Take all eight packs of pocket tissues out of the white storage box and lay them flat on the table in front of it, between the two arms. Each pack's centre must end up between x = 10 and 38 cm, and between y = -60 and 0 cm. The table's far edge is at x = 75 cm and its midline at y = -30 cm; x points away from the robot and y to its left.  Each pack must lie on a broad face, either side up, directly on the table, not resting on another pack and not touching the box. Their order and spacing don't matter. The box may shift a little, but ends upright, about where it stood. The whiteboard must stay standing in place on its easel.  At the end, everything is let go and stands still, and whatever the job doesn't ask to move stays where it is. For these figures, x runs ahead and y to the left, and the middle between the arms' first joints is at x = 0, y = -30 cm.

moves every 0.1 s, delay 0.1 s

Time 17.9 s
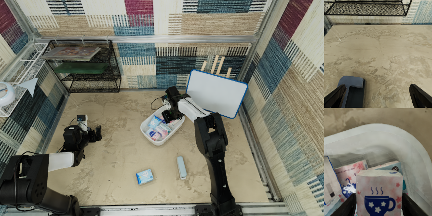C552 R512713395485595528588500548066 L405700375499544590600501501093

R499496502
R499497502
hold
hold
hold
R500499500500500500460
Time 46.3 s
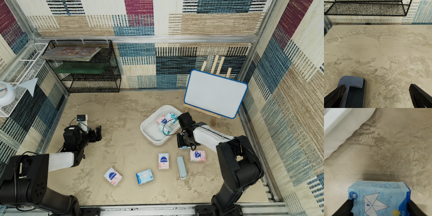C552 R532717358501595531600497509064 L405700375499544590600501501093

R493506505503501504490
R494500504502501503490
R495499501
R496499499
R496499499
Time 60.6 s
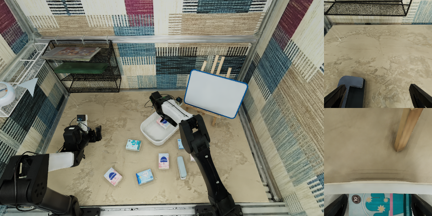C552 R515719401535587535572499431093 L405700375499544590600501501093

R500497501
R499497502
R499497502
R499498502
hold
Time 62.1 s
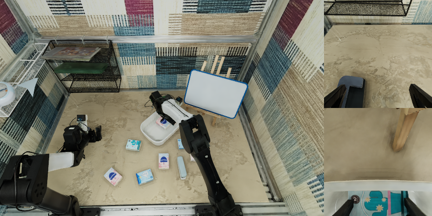C552 R516717401535587534572497431063 L405700375499544590600501501093

R487413490511491504490
R477409479513485505490
R466432458509479503490
R456460443505474501490
R451484435502471500490
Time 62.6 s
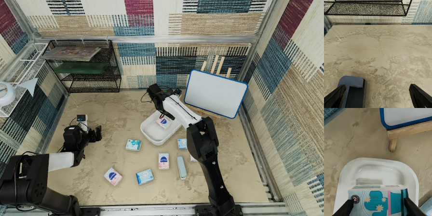C552 R510694392527585545581504442063 L405700375499544590600501501093

R451493434500470499490
R451490435501470501490
R450485436501470503490
R449482435502471505490
R448483435502471505490
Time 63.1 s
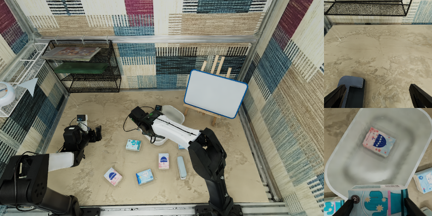C552 R489695360512587548598496483063 L405700375499544590600501501093

R451500441502473506490
R454516447502475506490
R471537467502483506490
R482548485502489507490
R490544498502495507490
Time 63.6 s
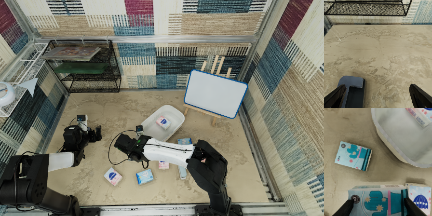C552 R476704340498587549599496511063 L405700375499544590600501501093

R492538503502497506490
R492527503501498505490
R494519502501499504490
R495509502501499504490
R497504501500499503490
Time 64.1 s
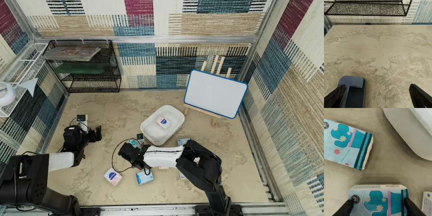C552 R476718340496587549599497514063 L405700375499544590600501501093

R499502500
hold
R499501499
R499502499
hold
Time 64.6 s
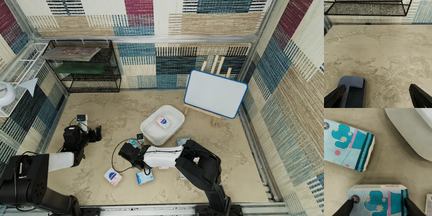C552 R475719340495587549599498515063 L405700375499544590600501501093

hold
hold
hold
hold
R500498499
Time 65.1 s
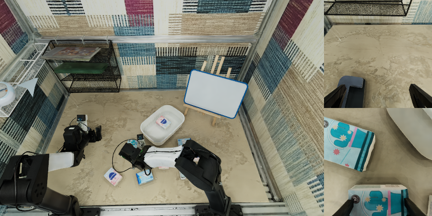C552 R475719340494587548599499515063 L405700375499544590600501501093

R500498499
R500498499500500500523
R500497500500500500523
R504484497499499498520
R508472495498499496500
R506445499498494497500
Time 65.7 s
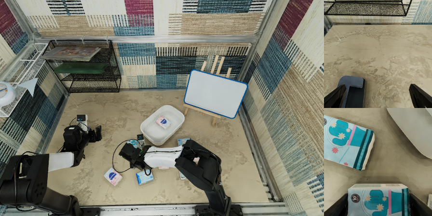C552 R476719339495588547599497515085 L405700375499544590600501501093

R500422506498490499500
R507429530498481501500
R520450550496474499500
R538482562494470495500
R540498564492466493500
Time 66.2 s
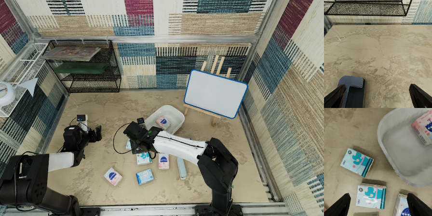C552 R484696354487589543595499531085 L405700375499544590600501501093

R535501562491463494500
R530503564491461495500
R524509559492465496500
R521513553493469497500
R510528538495475498500
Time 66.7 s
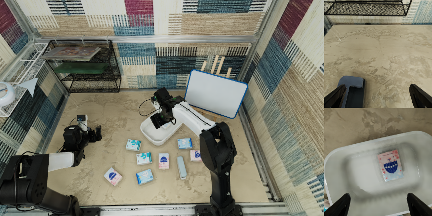C552 R501695382480592533582497557085 L405700375499544590600501501093

R500540527496481499500
R491551512496486500500
R486553510498491501500
R487545508499495502500
R489539505499497502500
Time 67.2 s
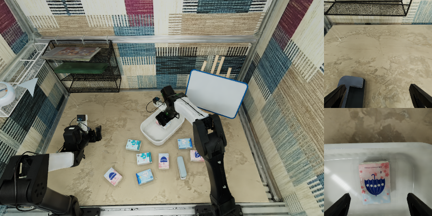C552 R504710391478594525571498570085 L405700375499544590600501501093

R491527503
R492518502
R492512501
R493510500
R494511498
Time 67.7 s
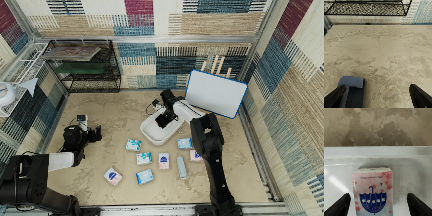C552 R503716393478594525570498571085 L405700375499544590600501501093

R494511498
R495510498
R496508498
R497503499
R498498500
